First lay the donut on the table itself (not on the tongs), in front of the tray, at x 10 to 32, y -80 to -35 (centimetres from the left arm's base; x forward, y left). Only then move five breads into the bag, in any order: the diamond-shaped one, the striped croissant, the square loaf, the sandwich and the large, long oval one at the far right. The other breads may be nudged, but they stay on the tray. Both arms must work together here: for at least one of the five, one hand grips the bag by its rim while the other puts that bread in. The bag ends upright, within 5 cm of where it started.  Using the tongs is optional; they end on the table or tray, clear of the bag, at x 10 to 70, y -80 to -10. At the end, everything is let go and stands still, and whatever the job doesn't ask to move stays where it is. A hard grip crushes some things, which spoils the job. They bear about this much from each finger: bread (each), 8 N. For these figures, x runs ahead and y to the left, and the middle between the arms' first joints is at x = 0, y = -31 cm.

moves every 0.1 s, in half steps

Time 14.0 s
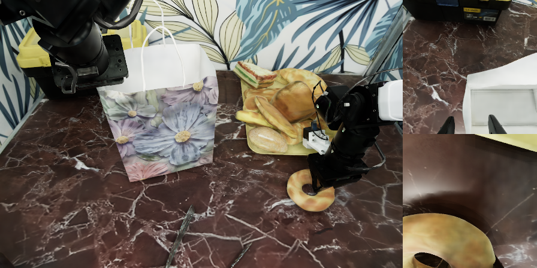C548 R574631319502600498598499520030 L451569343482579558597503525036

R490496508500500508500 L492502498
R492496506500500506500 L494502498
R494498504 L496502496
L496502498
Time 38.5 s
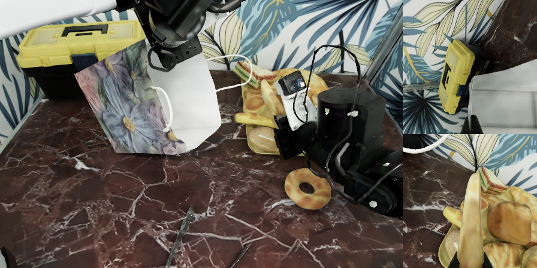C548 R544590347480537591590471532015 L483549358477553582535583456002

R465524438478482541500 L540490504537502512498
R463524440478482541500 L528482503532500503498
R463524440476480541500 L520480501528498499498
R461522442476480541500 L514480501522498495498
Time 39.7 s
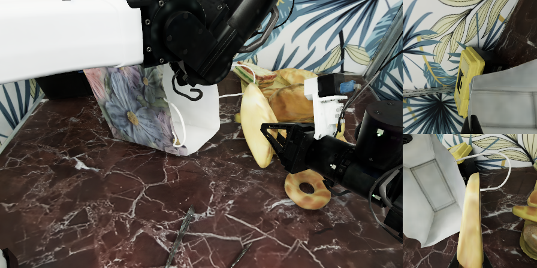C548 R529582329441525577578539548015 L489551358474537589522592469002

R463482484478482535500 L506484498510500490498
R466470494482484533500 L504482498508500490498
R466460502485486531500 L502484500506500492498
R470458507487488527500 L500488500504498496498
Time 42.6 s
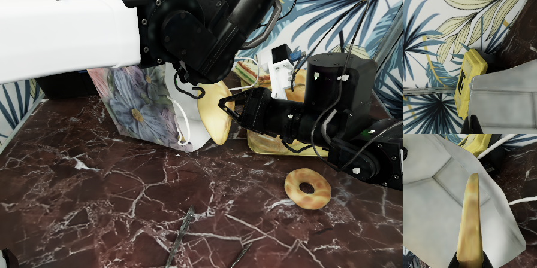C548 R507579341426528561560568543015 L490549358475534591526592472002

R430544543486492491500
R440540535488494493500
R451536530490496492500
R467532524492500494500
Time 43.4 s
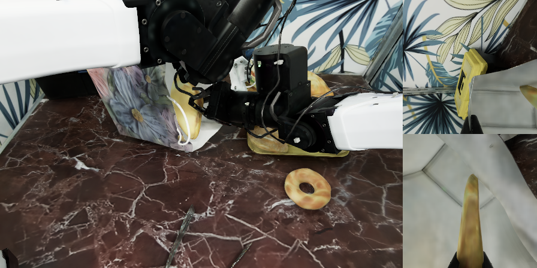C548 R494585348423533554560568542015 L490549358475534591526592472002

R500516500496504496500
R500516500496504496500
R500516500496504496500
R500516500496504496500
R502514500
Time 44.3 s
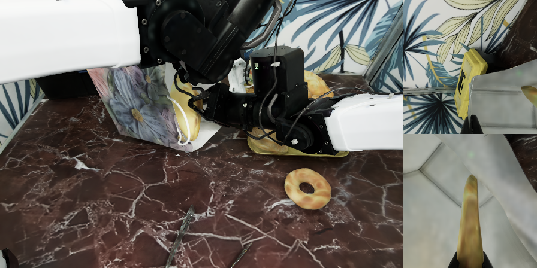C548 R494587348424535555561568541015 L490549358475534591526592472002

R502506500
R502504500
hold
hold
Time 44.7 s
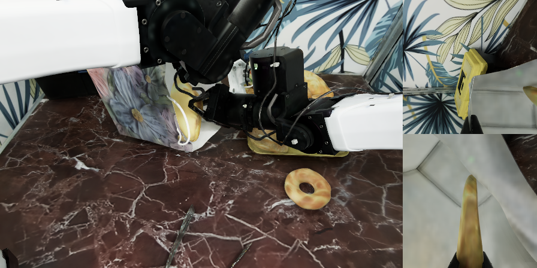C548 R494587348424536555561568540015 L490549358475534591526592472002

hold
hold
hold
R500500500500498500524
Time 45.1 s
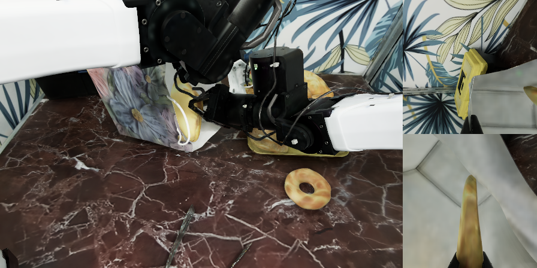C548 R494587348425536555561568540015 L490549358475534591526592472002

R500500500500498500524
R498498498500498500514
R496496496
R498496498
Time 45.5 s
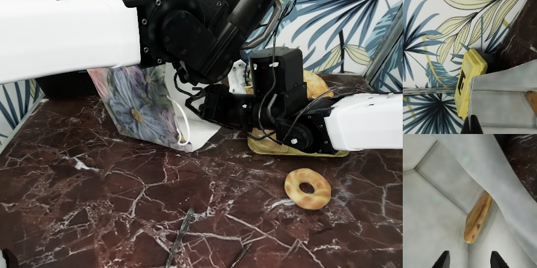C548 R495588348425537555562568539038 L490549358475534591526592472002

hold
R498498498
R498498496
R509492488502500502500
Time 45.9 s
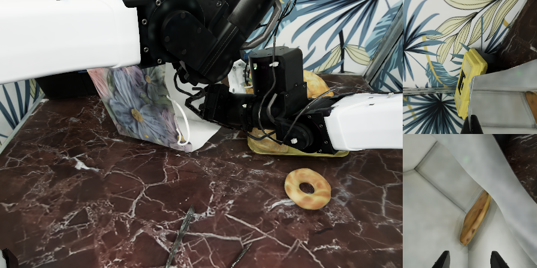C548 R494588348425536555562568539038 L490549358475534591526592472002

R523486481504500504500
R544476464506502504500
R560466451508504506500
R570460449512506507500
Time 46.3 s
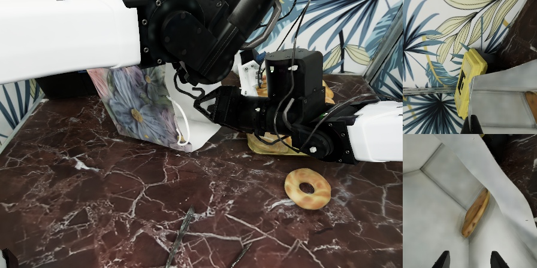C548 R499585345425535557562568540038 L490549358475534590526592472002

R570464451512506507500
R581498470510508496506
R588526488509510486506
R605558519507512468517 L496494502498500496498
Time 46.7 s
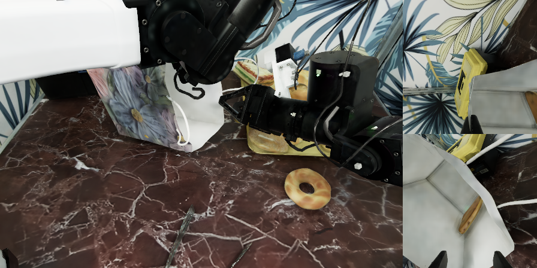C548 R511579341428529563563566541043 L490549358475534590526592472002

R614582535504510456514 L492488504498500494498
R619584557502506448519 L484478507493500488498
R615586565499500444512 L480464509491500482498
R608570579499492446518 L469450513489498474498
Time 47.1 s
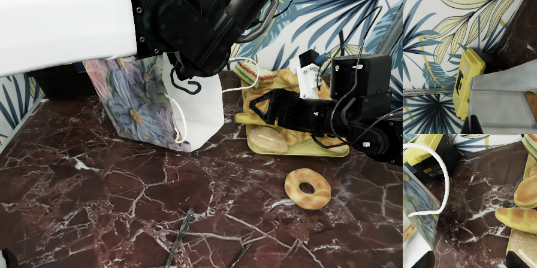C548 R535593354445546570581548533070 L489547358476538589528591469002

R602544589504486450512 L459444514487496469498
R599524598510482455516 L449450512480492463498
R593518600510478459510 L440454509476490459498
R589516598512476465508 L430468503470480449498
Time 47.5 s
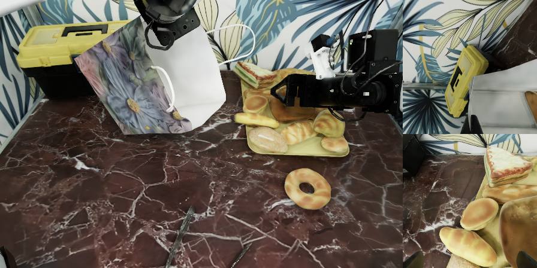C548 R555596373454554571589528536088 L479537361479547586546582466002

R585514600512474467500 L424492498463474444498
R581512598515472469500 L421524488461466440498
R577510601517470471500 L423548478459460436498
R573516599521470471500 L432564463465452434498
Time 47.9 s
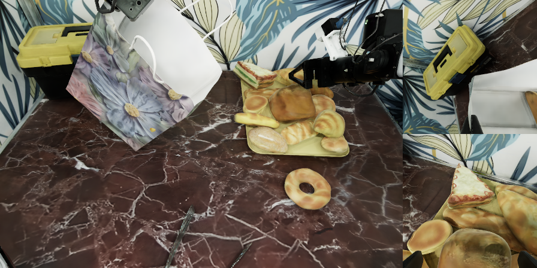C548 R571595394457554572589510545090 L464539361480565573573560467002

R571522599521470471500 L440560455473446429498
R563536595521468469500 L449558446485440429498
R558546593520468467500 L451556440493436430498
R541558572517468469500 L461552442501436436498
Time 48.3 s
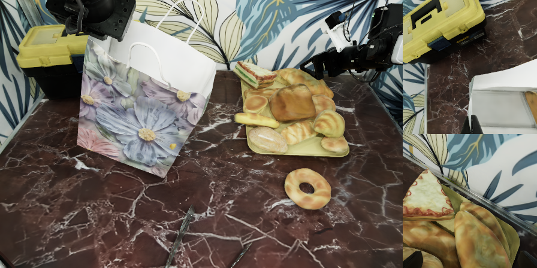C548 R584598413457551575583489555090 L454552352480578559593535486002

R531566555513470471500 L474548453507436440498
R513558527507476478500 L489546469511442445498
R505548514503480484500 L495546478514448453498
R496530500500486492500 L499542488514458461498
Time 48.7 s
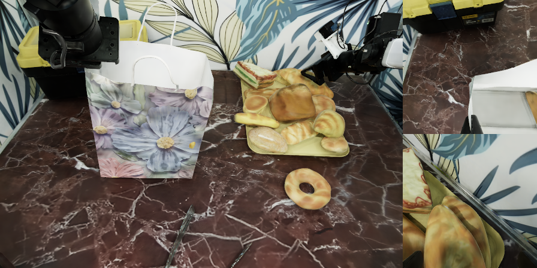C548 R587606420457553573575476562090 L449561344480580556598516513002

R496518498500490498500 L504542492512466467498
R494514494498494502500 L506534500509476476498
R496516492496496502500 L508526502507484484498
R496516492496496502500 L508518504504490490498
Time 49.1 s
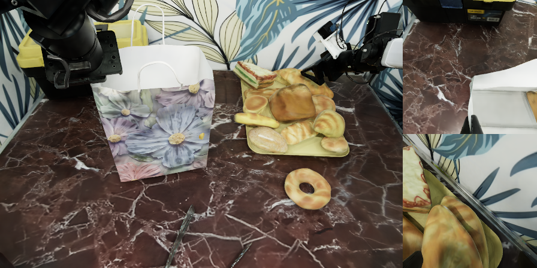C548 R587606420456552573574474563090 L449567343481580557597505525002

R496516492496496502500 L506514502502494492498
R496516492496496504500 L504508500
R498516494496498504500 L504506498
R498516494 L502504498
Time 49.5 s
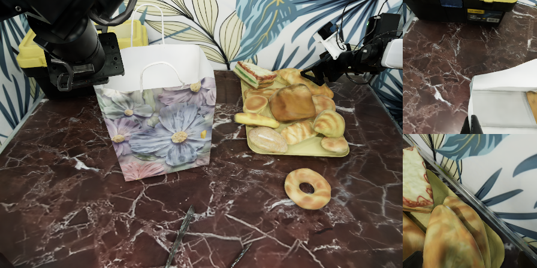C548 R587606420454552572573475564090 L449568343481580557596504527002

R498514496 L502504498
R498510496 L504504498
R498508496 L502504498
R500508498 L502504498
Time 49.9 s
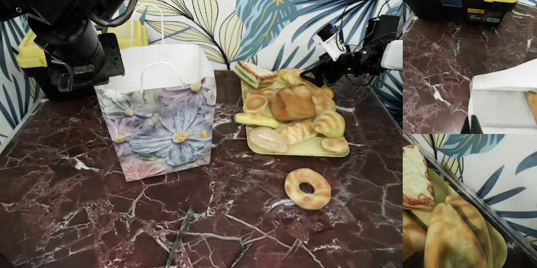C548 R586607419454553572573476564090 L449568343481580557596503528002

R500504498 L502502498
hold
hold
hold
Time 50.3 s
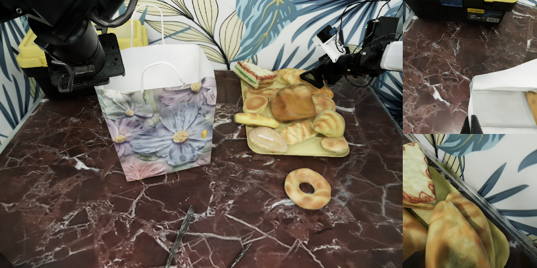C548 R586608419454553571573477564090 L449568343481580557596502528002

R500496502
R500496502
R492514504498498500500
R486534507496496500500
R480548509494494500500
R481550513494494500500
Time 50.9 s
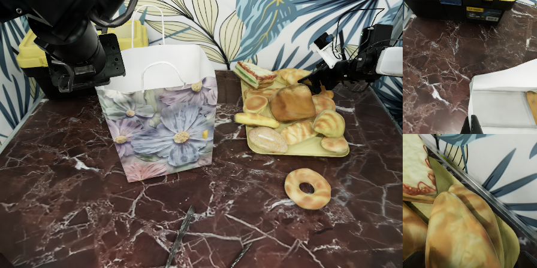C548 R586616418453556569573480565090 L449569343482580557596502528002

R481532517498494500500
R479514519502494500500
R479506521504494498500
R481512519502494498500
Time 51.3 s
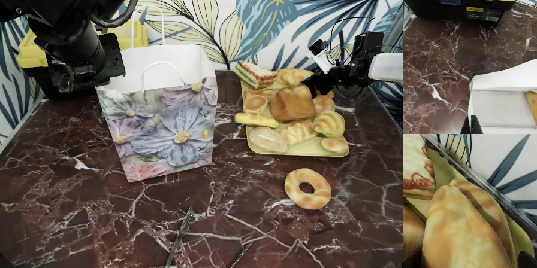C548 R585620420452556567572482567090 L450569343482580557596502528002

R485510515
R486508509
R488504505
R488502505
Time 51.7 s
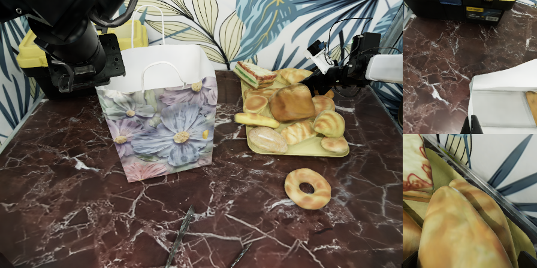C548 R584621421451556567572482567090 L450569343482580557596502528002

R488502505
R488504505
R490502502
R494502500
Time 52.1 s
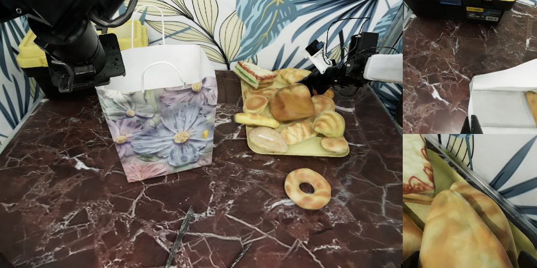C548 R583621422451556567571481568090 L450569343482580557596502528002

hold
hold
hold
hold
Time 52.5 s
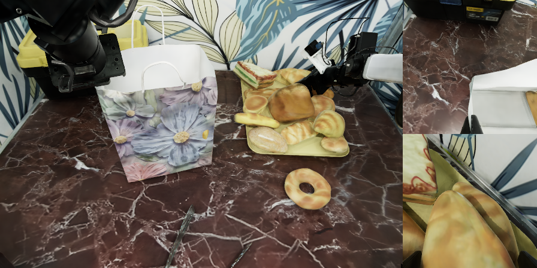C548 R582621421450556566570481568090 L450569343482580557596502528002

R502500502500502500495
R502500502500502500495
R502500502500502500495
R504500502500502500495
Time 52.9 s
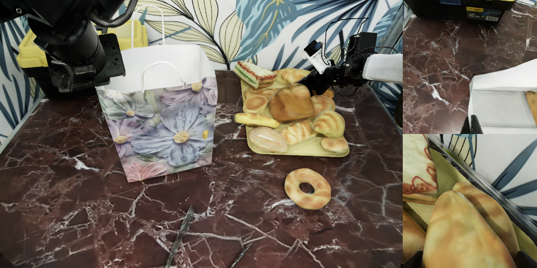C548 R582621421450556566570481569085 L450569343482580557596502528002

R504500502502502500495
R504498502502502500495
R504498502502500500495
R504498502502500500495
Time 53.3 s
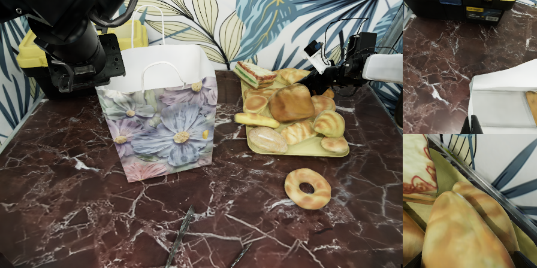C548 R582622421451556566570481568078 L450569343482580557596502528002

R504498502502500500495
R504498502502500500495
R502498500502500500495
R500498500502500500495
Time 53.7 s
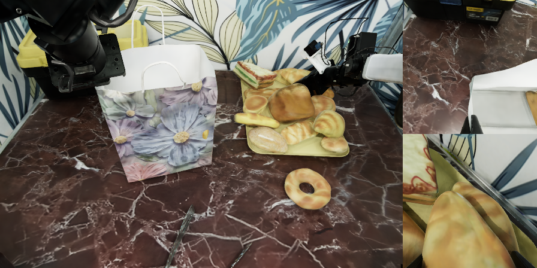C548 R582621422451556567570481568074 L450569343482580557596502528002

R500500500500500500495
R500500500500500500495
R500502498500500500509
hold
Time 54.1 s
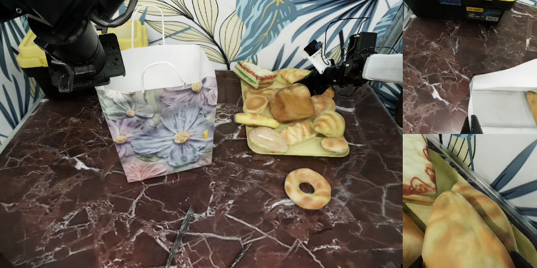C548 R582621422451556567570480568073 L450569343482580557596502527002

hold
R504488502502500500500
R508472506504502500500
R508450510510502498500
R505428512514500497500
R505408512516500497500
R505388514520500497500
R505388514520500497500
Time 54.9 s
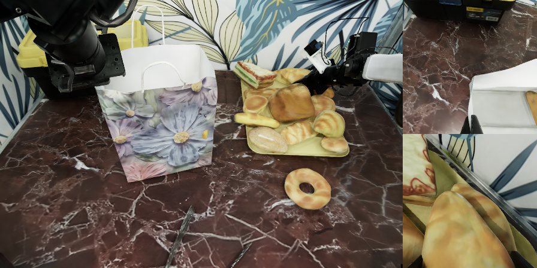C548 R582620422451555567570479568073 L449569343482580557596502527002

R505394514520500497500
R505404512518500497500
R505414512516500497500
R505418512516500497500
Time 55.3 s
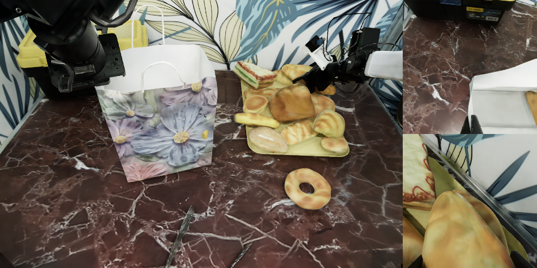C548 R583617422451554568570478568073 L449569343482580557596502527002

R504418510514500497500
R504424510514500497500
R502442508510500498500
R502476502
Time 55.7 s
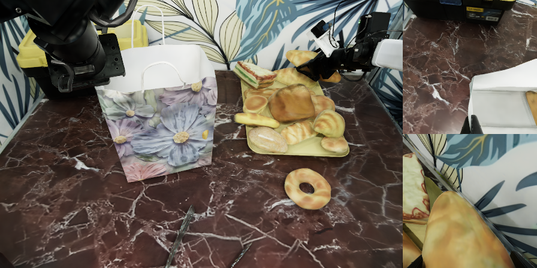C548 R583605425452549573570471566073 L449569343482580557596502527002

R500510498
R500528494494500502500
R500528494494500502500
R500526496
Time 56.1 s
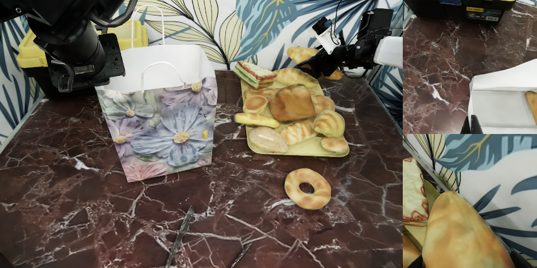C548 R583603425452549573570471565073 L449569343482580557596502527002

R500526496
R498526496
R498524496
R498520498
